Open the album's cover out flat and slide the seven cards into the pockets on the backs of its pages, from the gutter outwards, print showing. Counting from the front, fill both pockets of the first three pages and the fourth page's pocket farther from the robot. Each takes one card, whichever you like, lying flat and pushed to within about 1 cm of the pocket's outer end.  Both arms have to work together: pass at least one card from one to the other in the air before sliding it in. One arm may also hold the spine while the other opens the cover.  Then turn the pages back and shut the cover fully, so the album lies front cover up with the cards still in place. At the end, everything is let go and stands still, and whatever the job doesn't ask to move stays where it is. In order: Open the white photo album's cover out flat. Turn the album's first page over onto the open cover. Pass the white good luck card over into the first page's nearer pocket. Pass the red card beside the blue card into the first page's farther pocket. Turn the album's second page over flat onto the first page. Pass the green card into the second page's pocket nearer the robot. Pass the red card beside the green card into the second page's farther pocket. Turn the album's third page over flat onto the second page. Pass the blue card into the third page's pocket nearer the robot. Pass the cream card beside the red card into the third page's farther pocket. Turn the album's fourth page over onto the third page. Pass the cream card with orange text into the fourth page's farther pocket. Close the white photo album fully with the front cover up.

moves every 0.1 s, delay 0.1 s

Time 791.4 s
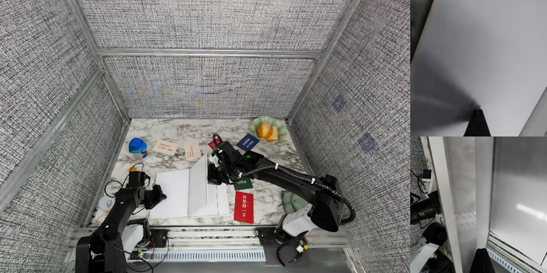C550 R498671332436577498577564502000 L449709327546585527572447545000

L507455505501502496514
L514446518507503491512
L517449522509504489509
L522448526511505486516
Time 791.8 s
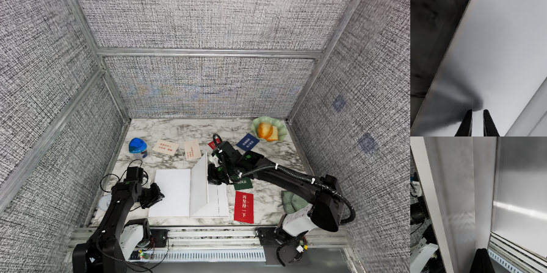C550 R498671332436577498577564501000 L448700327544587524573450548013

L527445530513507483516
L529444533514507481509
L531441535515507480516
L532439535515507479516
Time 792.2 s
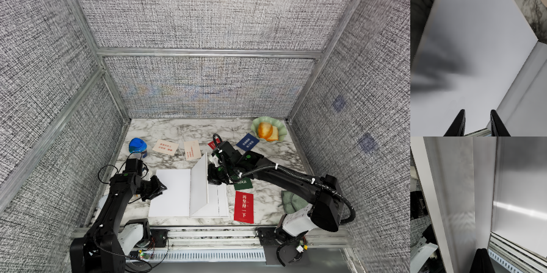C550 R498671332436577498577564501000 L451692332550583524571445544032

L531438534516507479509
R489501493500500505500 L531436534516507479516
R478501485500500510500 L532436533516507479516
R472499481500500513500 L532436532516508479509
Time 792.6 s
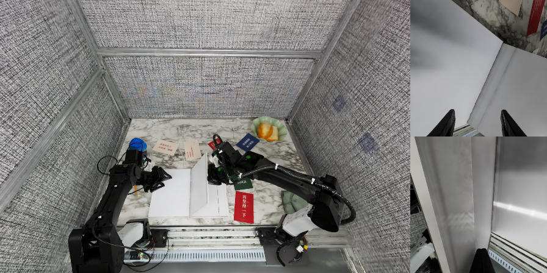C550 R498673332436576498576564500000 L456682339560576526566435539055

R463495483501499515500 L532434533517508479516
R459491489502500515500 L531432533518508479516
R459492493502501514500 L531432532518508479509
R455498494501501513500 L526442524516507482500
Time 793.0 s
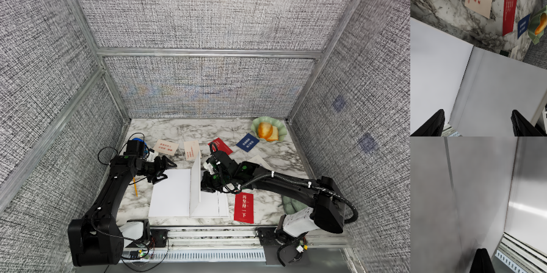C550 R489673325428569497569572501000 L461672347568568528560427533075

R452506494500501511500 L521454516514506485500
R459508496500502509500 L517462509512506487500
R472504500501502506500 L517469509508506496500
R484498504501502505500 L518474509505506505500
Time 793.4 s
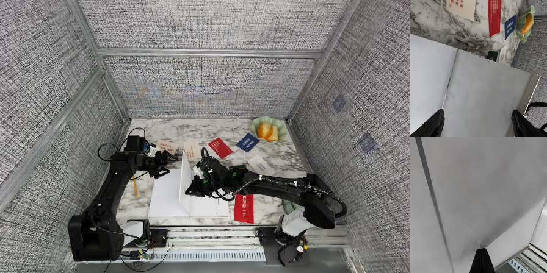C550 R478675321422562496562578501000 L463667350572563529556423530075

R505494506502502501500 L518478510503505510493
R521492504501501498500 L514483508502503512492
R532490503501501496500 L511489505500501511495
R540487502502500494500 L507492505500500509490
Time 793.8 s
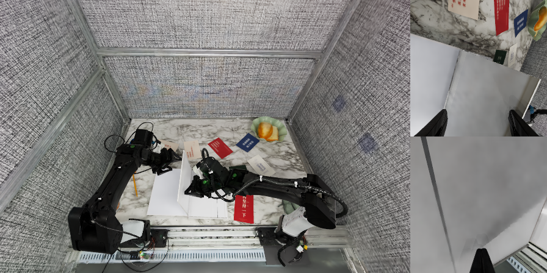C550 R479674322421562497562579500000 L466667351563574523568433529068

R544489501502499492500 L504490507502500507490
R543495498501497491500 L504488509503501505495
R543508504501495489514 L495492508505501500481
R542517510501493487508 L486496507507502495481
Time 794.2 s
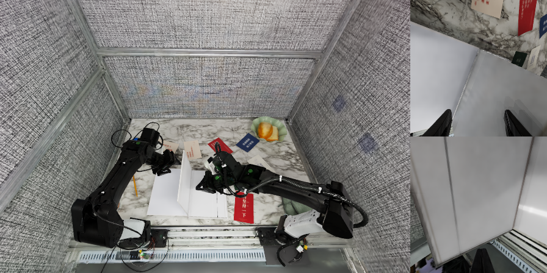C550 R491667324423564501564577500001 L464672350551584518577447534054

R529519507501493489506 L491493506509503492489
R526517505501491490500 L488497505511503486492
R523514506502491491506 L489496505515505480493
R523513508502491492506 L487495507517505477500
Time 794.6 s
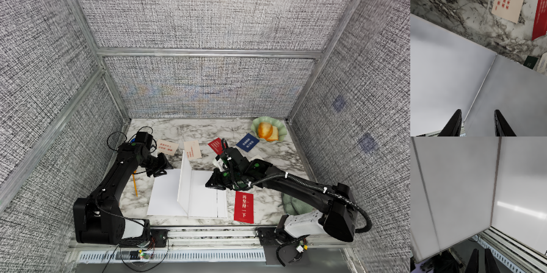C550 R502672328430572499572570503008 L455678348550585516576448538035

R524513512502492491510 L487496511521506476500
R523512512502491491507 L491497514524508475500
R522511512502490492500 L490501515523507475500
R525511513502490492508 L490506517523507475500
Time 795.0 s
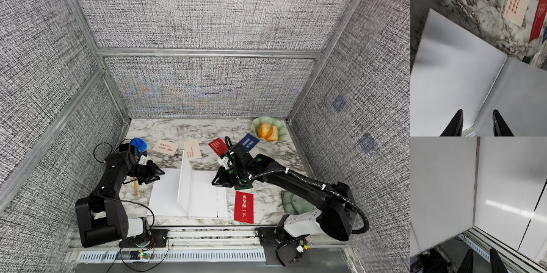C550 R510676332437578498577563507019 L446686346562575521566435539033

R527512513502490491507 L490507518525506475500
R523510511502490492500 L493502519525505479500
R526512512502490491507 L488498519525504483500
R530514515502489490507 L481495521524502486500
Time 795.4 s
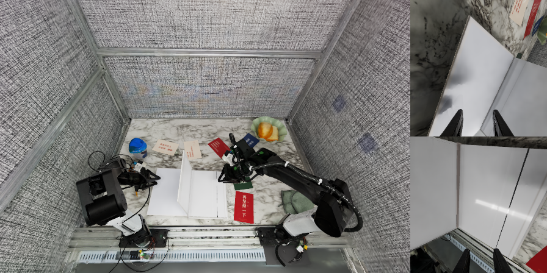C550 R518679337443582497581557512027 L440696345576561523553422534033

R523511511501491492505 L484490520521501489500
R526512513502491491508 L477483521519500492500
R529513514502490490508 L469478521518500496500
R523510512502491491500 L473478520516499496500
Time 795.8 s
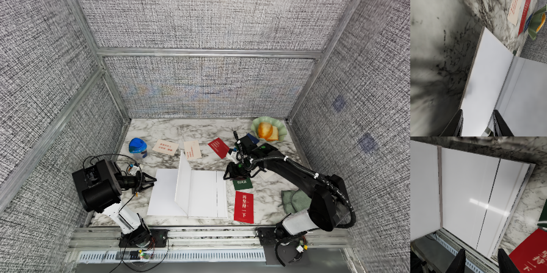C550 R526682342450586495585550518037 L434700345581553526547416527033

R524511512502492491507 L485466517513499497500
R523511510501492491507 L499452513510500497500
R525511512501492491500 L501442515510499497500
R530514517501492490508 L516447517510497498500
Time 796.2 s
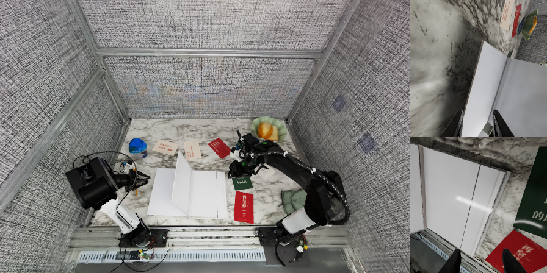C550 R534686347457590495587542524045 L428693347581551528546414523033

R533515517501491489507 L532457518509496497500
R526512513501492491500 L533468517508496495500
R524511511501492491507 L535478521508493494500
R523510510501492492507 L535484525509492493500
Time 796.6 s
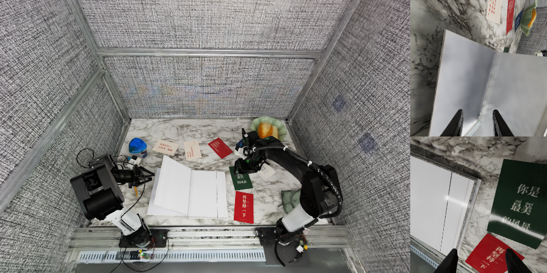C550 R541689352464593496589535529053 L436688346580554525550416522033

R525511513500492491505 L541486527510492493500
R520509510499493493500 L532480529512493493500
R520509509499493492507 L531478531513492492500
R522510509499493492507 L535478532513493491500
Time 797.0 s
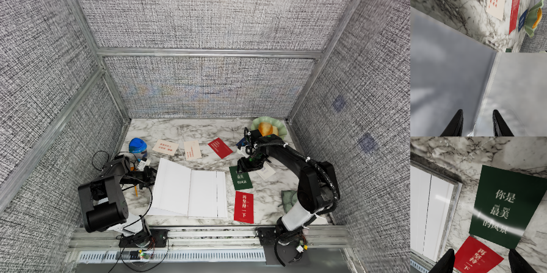C550 R548692356470595497590529534060 L447691347578556527550417525033

R526511511500493491500 L545479529512495491500
R521509509499494493500 L535475528512496491500
R520509509499494493507 L533474530513495491500
R521510511499494493507 L537477529512496492500
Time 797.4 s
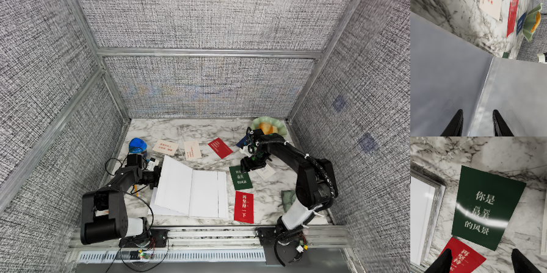C550 R554695360477597498590522538066 L458693349578555531548417527033

R525512513499494492505 L547479525512498493500
R520510509499494493500 L537474525512498492500
R520509510499494493507 L536471528514497492500
R520509512500493493507 L541470527514497491500
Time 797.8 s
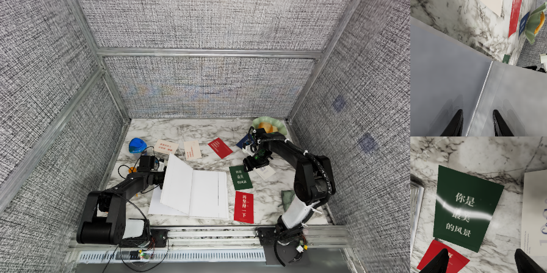C550 R560697363483598498590516541073 L469697351577556532548417529033

R525512515500494492500 L550473524513498491500
R520511511499495493500 L541473521512499491500
R520510511499494493507 L541473523511498491500
R521510513500493493507 L545472523512499490500
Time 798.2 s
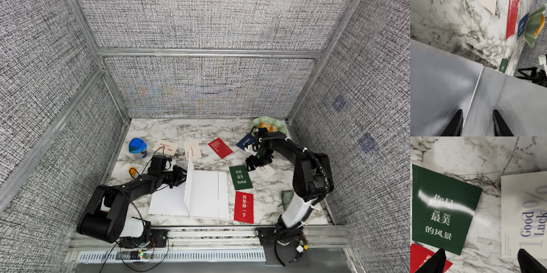C550 R566700366489599499589510544079 L479698353575556535548417529033

R524511515500494493505 L551474521511500490500
R520510512500495493500 L544471519511501490500
R517509510499495494507 L539473517509500490500
R515508509499495495507 L537474515508500490500
